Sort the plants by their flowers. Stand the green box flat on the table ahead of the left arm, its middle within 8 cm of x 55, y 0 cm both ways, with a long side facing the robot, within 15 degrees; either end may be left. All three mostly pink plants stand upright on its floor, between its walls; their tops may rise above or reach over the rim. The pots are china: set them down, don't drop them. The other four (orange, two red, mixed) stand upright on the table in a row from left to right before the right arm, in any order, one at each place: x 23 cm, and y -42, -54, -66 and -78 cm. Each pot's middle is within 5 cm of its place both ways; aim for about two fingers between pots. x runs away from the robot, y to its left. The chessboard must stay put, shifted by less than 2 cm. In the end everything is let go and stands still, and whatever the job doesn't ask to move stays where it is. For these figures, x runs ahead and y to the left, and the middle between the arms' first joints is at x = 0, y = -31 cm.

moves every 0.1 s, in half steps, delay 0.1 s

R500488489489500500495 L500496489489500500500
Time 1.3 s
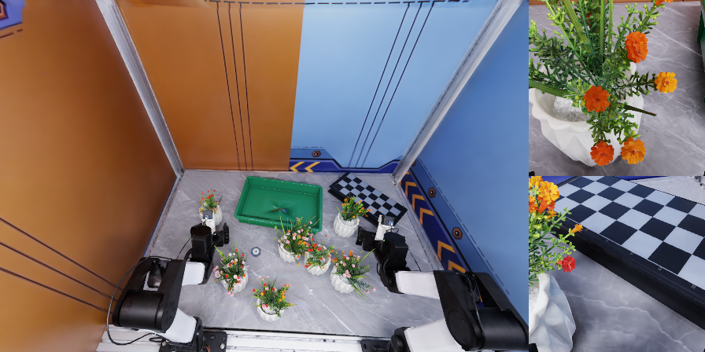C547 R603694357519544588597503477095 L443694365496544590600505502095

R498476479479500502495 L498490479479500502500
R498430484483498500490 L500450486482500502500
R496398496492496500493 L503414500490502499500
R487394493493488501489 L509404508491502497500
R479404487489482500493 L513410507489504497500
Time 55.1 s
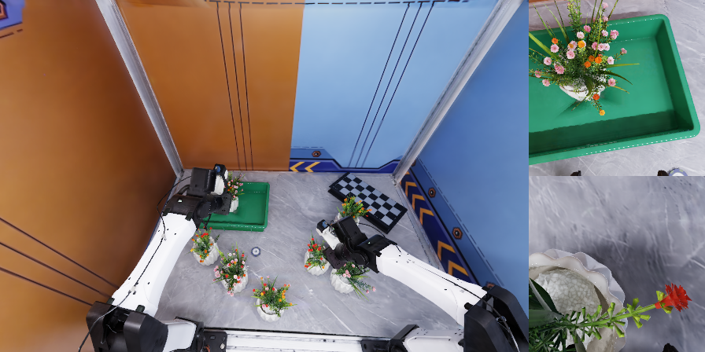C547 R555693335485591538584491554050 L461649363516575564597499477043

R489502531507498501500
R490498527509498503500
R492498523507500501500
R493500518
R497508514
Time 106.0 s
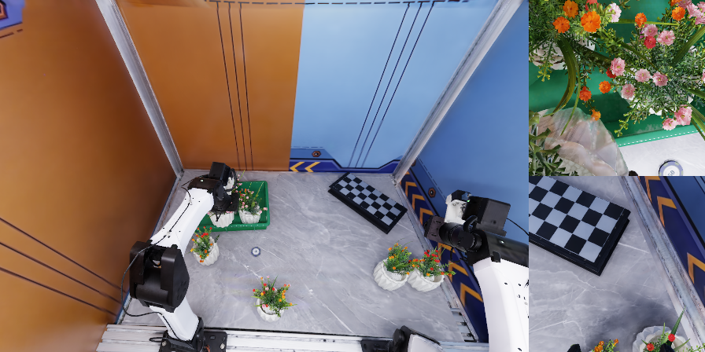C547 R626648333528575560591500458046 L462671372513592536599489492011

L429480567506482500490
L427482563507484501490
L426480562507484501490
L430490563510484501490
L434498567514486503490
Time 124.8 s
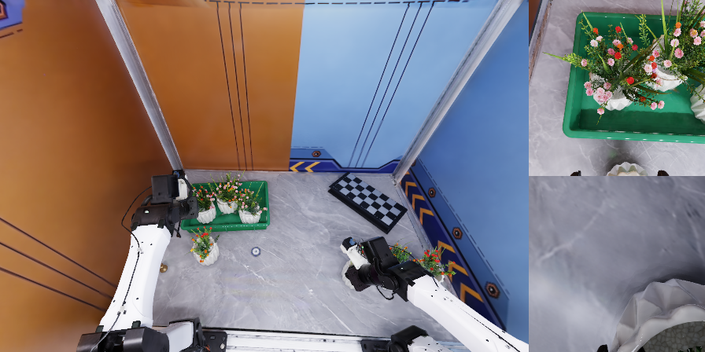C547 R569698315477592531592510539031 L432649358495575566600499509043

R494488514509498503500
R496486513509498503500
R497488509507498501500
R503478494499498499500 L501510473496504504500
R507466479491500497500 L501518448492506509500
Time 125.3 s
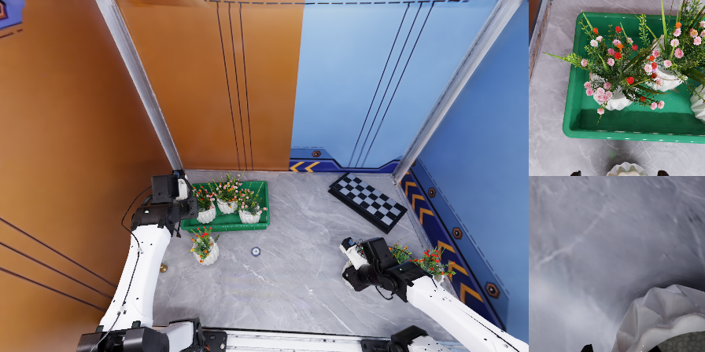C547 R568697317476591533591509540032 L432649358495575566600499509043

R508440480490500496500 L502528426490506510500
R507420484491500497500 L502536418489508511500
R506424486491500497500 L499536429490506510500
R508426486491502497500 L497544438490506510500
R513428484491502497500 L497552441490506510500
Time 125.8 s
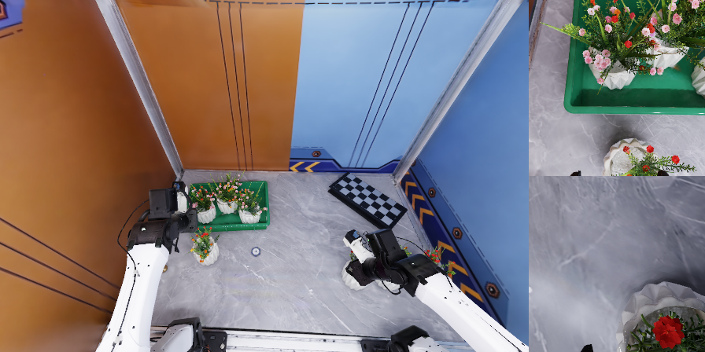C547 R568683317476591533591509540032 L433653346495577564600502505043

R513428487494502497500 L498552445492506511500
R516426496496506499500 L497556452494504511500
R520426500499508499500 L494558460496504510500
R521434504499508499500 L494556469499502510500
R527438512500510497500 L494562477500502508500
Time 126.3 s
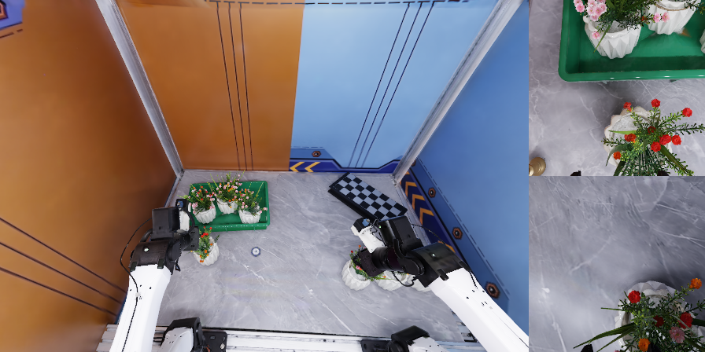C547 R571666320477589539593508537032 L434664337495580560600505503043

R533440518501514499500 L494568483501502507500
R526458511499510499500 L493552490501502507500
R531460517501512499500 L494544492500502506500
R536462521504516499500 L496538493500502506500
R550458535507522499505 L496532493
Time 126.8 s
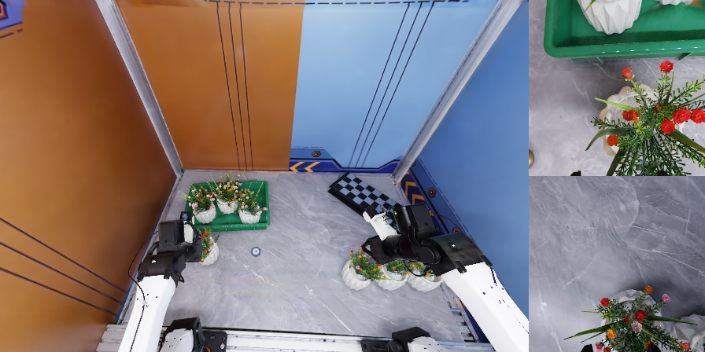C547 R578656326481587545596507527033 L434676334494581559600506502043

R554458542511524497505 L496522493
R560466547511526497505 L494506497503500506500
R563472550514528497500 L494504497503500506500
R566474556517530494500 L494506494
R569474559520530494500 L496506496
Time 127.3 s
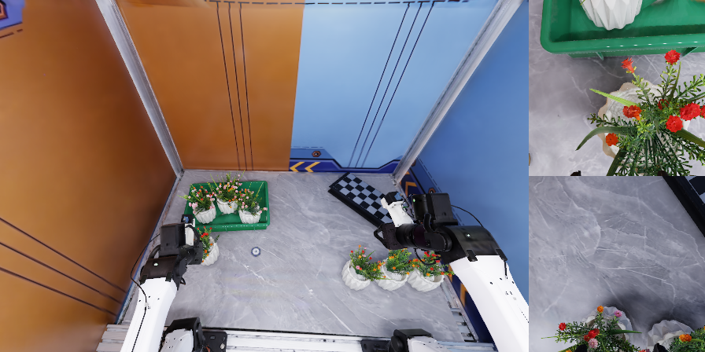C547 R588651333489584553599505512038 L433677333493580559600507502043

R571476564520532494500 L497506497
R571480561520534494500
R553482549516526496500
R547482543516524496506
R544486538513522496506
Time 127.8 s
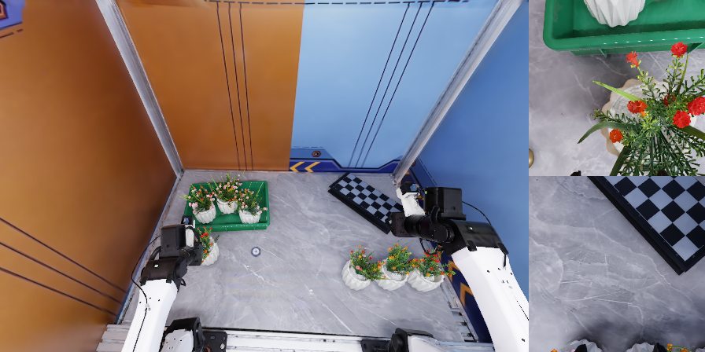C547 R599650341500579561600502497041 L433678333492580559600508502043

R543490536510522496500
R539494532508520497500
R529494525506516497500
R527494521506514497500
R524496518504514499500
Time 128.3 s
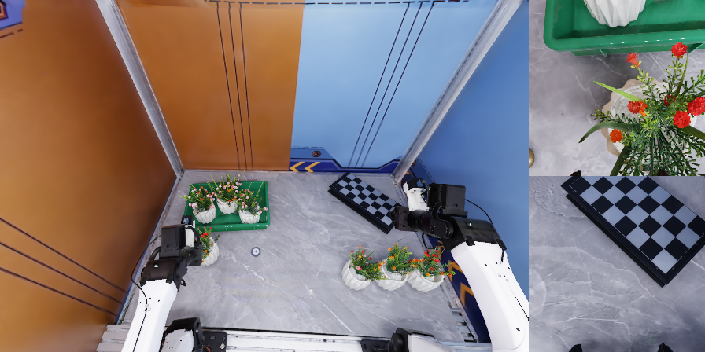C547 R604649345506577564599501489044 L433677333492580559600508502043

R527496518504514499500
R527498518504514499500
R527500518503514497500
R523500517503514497500
R519500513501512499500
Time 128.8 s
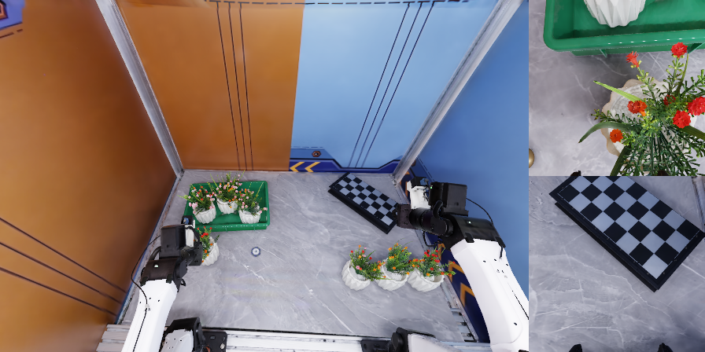C547 R608650347510576564599500485044 L433678333492580559600508502043

R514498511503510500500
R511498508503508500500
R511498508501508499500
R510500507500508500500
R509500506500506500500
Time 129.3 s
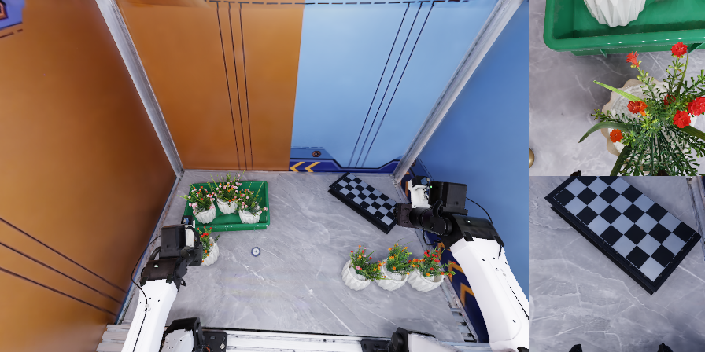C547 R608650348511576565599500483044 L433678333492580559600508502043

R509498506
R507496504
R504494504
R500494503
R500494503
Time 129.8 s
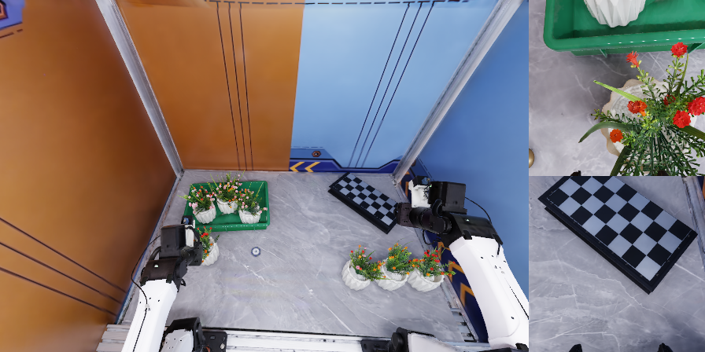C547 R609650348513576564598500481044 L433678333492580559600508502043

R499494501
R499496501
hold
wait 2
L490520513489500500500
L479542527479500502500
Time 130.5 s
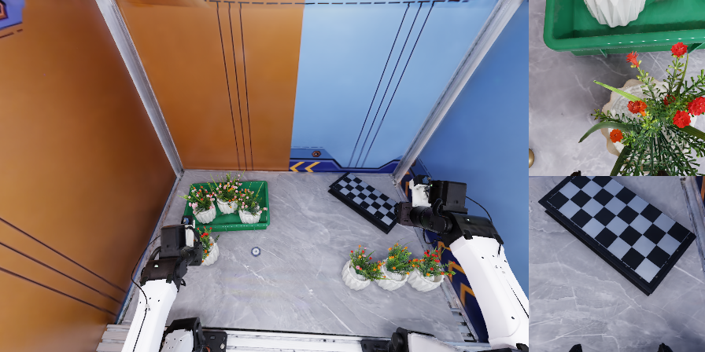C547 R610649349513575565598500481044 L433679333492582557600508502043

L472556540475500500500
L472548546479498502500
L478522545490500502500
L485508544
L486510537504500501500
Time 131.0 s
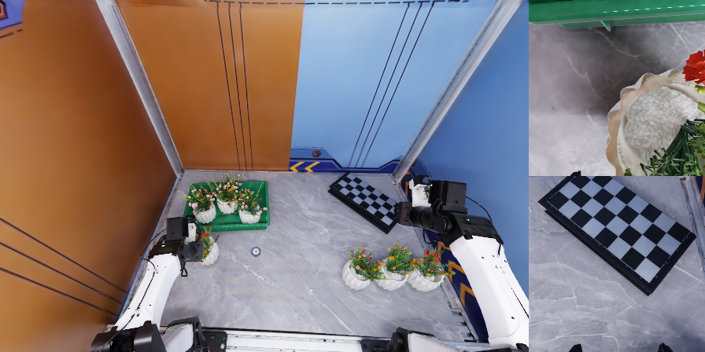C547 R610649349513575565598500481044 L429690338491590543600509502043

L489516526501500501500
L490518518
L492518514
L493520507497500500500
L496522501
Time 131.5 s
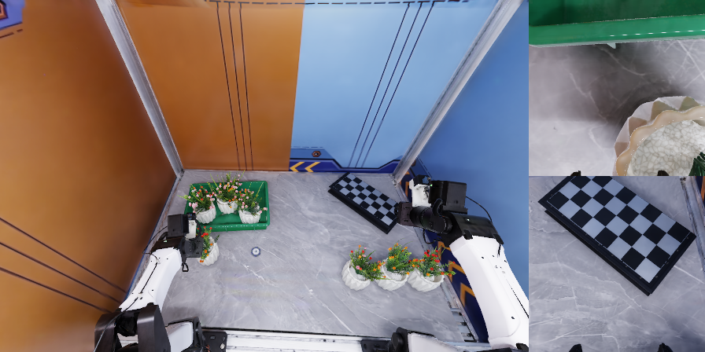C547 R610649349513575565598500481044 L428693342491589544600509502043

L497526497493500499500
L497526494493500499500
L497520497493500499500
L497514497
L496508499
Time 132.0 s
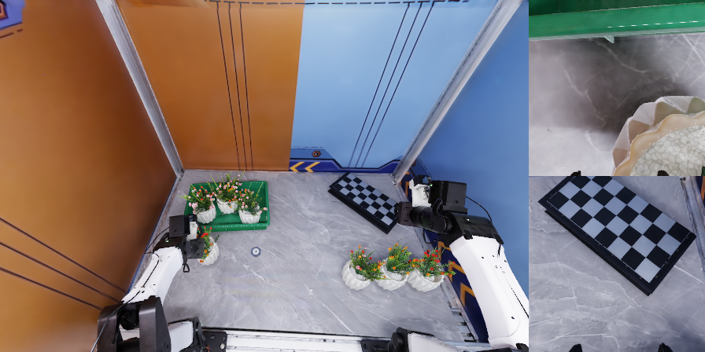C547 R610649349513575565598500481044 L428696341491590542600509502043

L496506499
L496506499497500500489
L499506499497500500489
L500502500500500500494
hold
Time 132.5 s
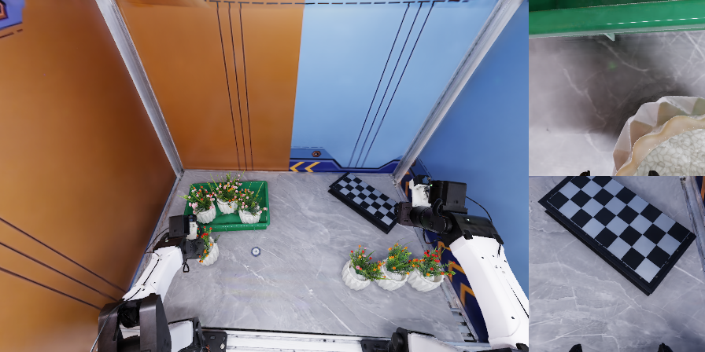C547 R610649349513575565598500481044 L428696341492591541600508502033

hold
hold
L499502499500500500467
L500502500500500500467
L500502497497500500487
L501504496497500500489
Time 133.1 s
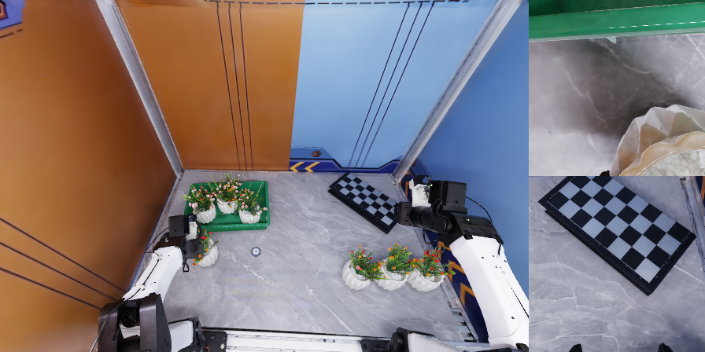C547 R610649349513575565598500481044 L428696341491590542600509502011

L501504496497500500489
L501504496499500499489
L501504496
L501504496
L501504496
L501502496
L501502496
L501504496
L501504496
L501502496
L503484486493498499490
L503466475487498499490
L521446481493502499490
L540426500503506500490
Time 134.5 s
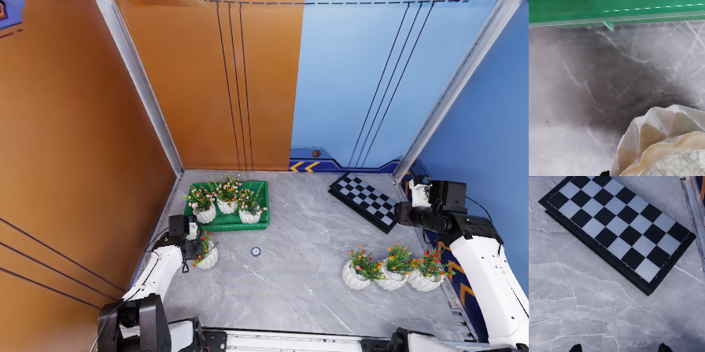C547 R610649349513575565598500481044 L428696338492594535600508501011

L564422515513512501490
L579428522517514500490
L585444516517514500490
L582452510516514498490
L582456513516514498490
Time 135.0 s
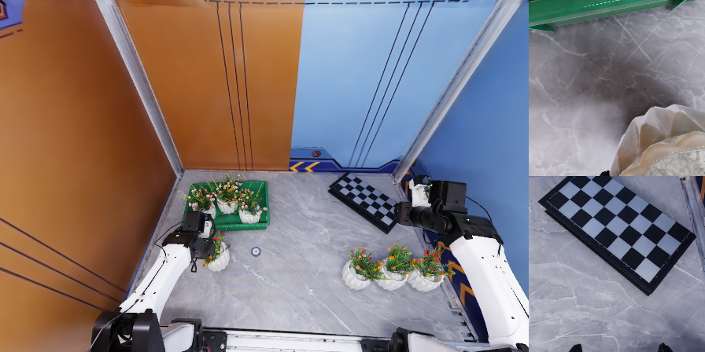C547 R610649349513575565598500481044 L444690336497594535599508486011

L582454516517512497490
L584454520517512497490
L585456522518512496490
L586462520517512497490
L588468519516514496490
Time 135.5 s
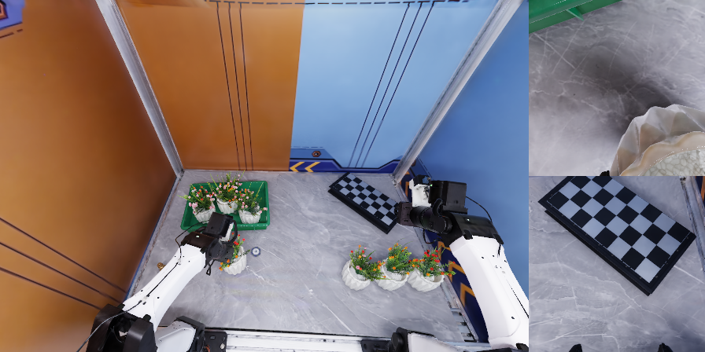C547 R610649349513575565598500481044 L461689334502593535595508472011

L591466522516514496490
L594464524517514494490
L598462526518514493490
L601462526518514490490
L601462526517514489490
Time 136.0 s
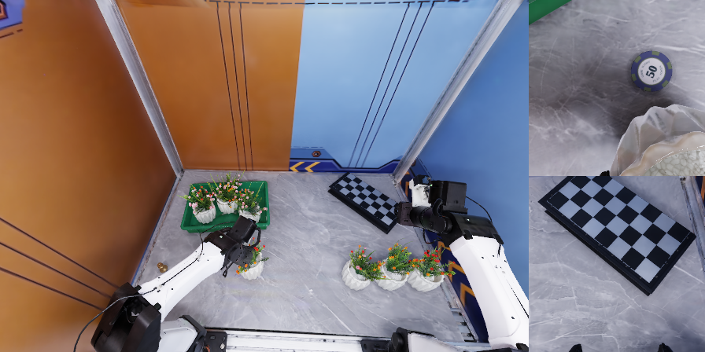C547 R610649349513575565598500481044 L478690332506594533590509457011

L604462526517516489490
L605462524517516489490
L608462521517516489490
L608462521517516489490
L609462520515516487490
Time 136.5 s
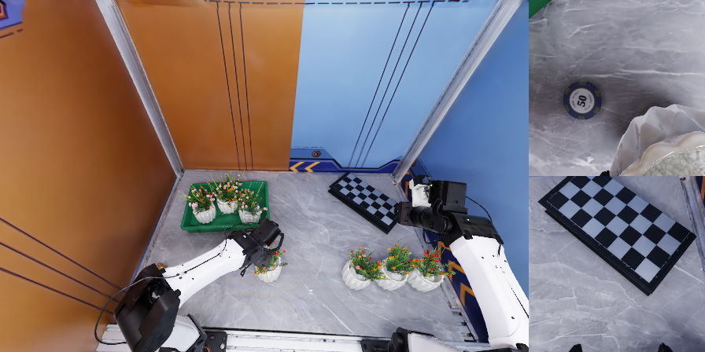C547 R610649349513575565598500481044 L495691331511594532582509444011

L611464519515518487490
L612464517515518487490
L613464516513518487490
L613464516513520487490
L613466513513520487490
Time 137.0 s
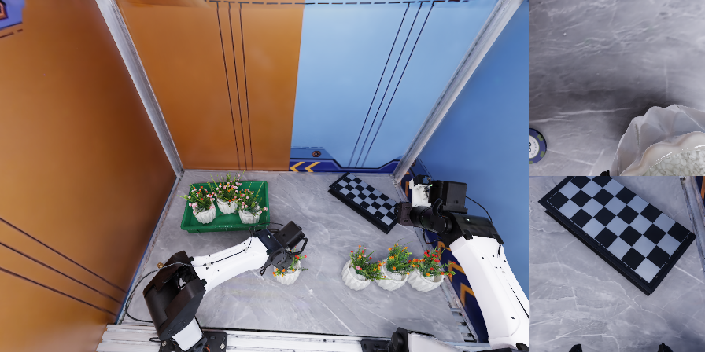C547 R610649349513575565598500481044 L515691330516594531573509433011

L612470509511522486490
L612474506510524487490
L615474506510524487490
L612476506510522484490
L602478505510520484490
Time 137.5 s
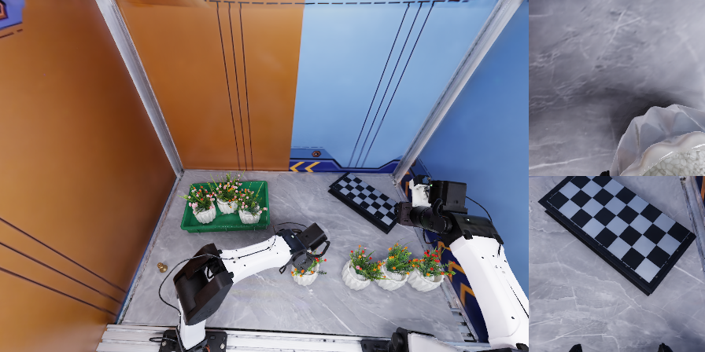C547 R610649349513575565598500481044 L530694330520593529565510424011

L586478503508516483490
L574482508508512483490
L564482509508510483490
L557484511508508483490
L548484508508506486490
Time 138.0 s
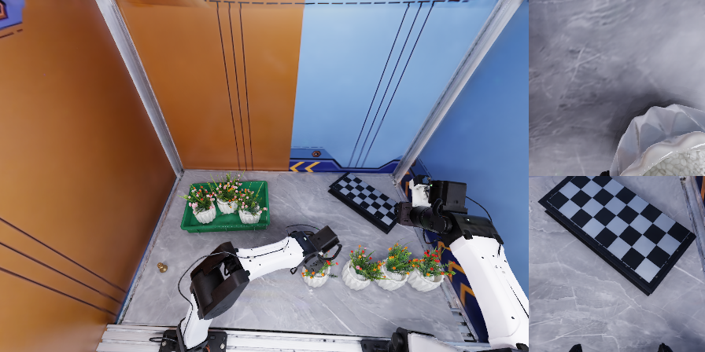C547 R610649349513575565598500481044 L538696330524593529560510421011

L540490505506506489490
L533496501504506490490
L530500501503506491490
L525502500504504493490
L523506497503504494490
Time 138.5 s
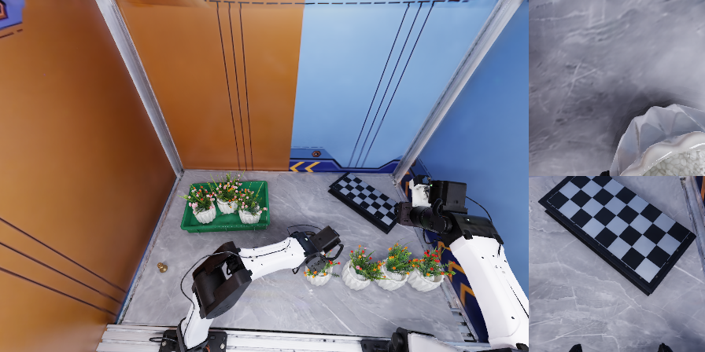C547 R610649349513575565598500481044 L540696330526592530560510420011

L520510497501504496490
L520510497
L518510496
L518510496
L520510497
L518510498
L518510498
L517510497
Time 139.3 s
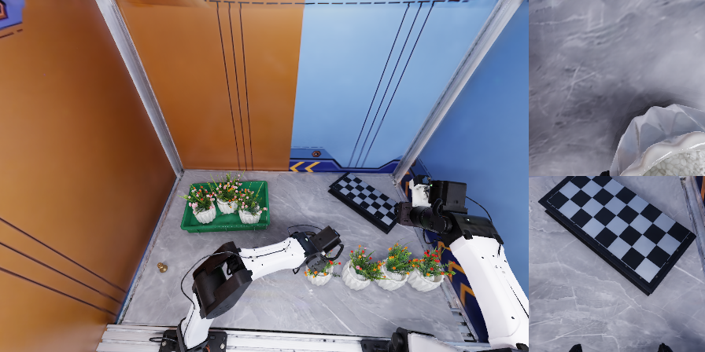C547 R610649349513575565598500481044 L541696331527591531559510420011

L514510497
L513510496
L510510496
L510510496
L510510496500502497521
L510510496500502497521
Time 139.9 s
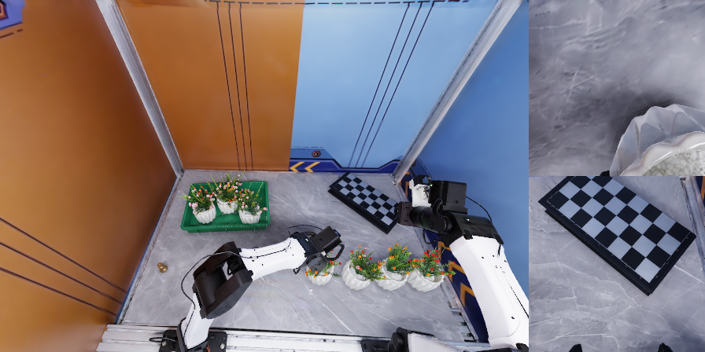C547 R610649349513575565598500481044 L541696331527591531559510420014

L510510496499502499517
L503496497
L500496497
L499496499
L489482494497500506500
L480468489496500510500
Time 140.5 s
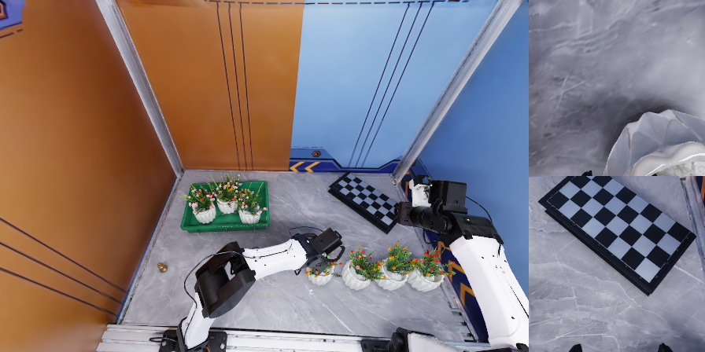C547 R610649349513575565598500481044 L542698330528591530558509419031

L480432489496500510500
L484398493497500506500
L490368499
L489352497503498497500
L482346493504498493506
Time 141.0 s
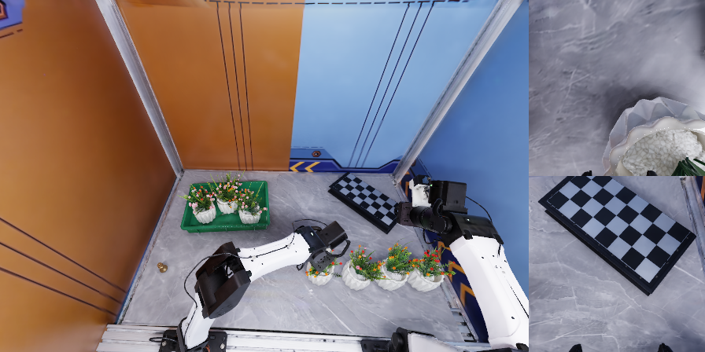C547 R610649349513575565598500481044 L543685330525593528557509419031

L476344490504500490506
L474344486504500484513
L476344488505500477510
L469356483507500470524
L466366481507500465519
